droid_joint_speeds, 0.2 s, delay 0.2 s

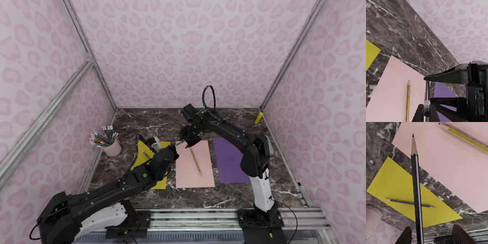R joints 41 122 116 -68 -15 91, 327 45 150, 1 38 -93, -74 -62 -26, 40. L joints -51 59 34 -1 -31 -71, 273 102 196, 87 -28 -40, 15 -62 77, 6. Camera -114 64 847, 65 -2 -76, -1 -100 1

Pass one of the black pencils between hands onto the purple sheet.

[0.02, 0.03, -0.03, 0.04, 0.02, 0.01, 0.62, 0.00, 0.00, 0.00, 0.00, 0.00, 0.00, 1.00]
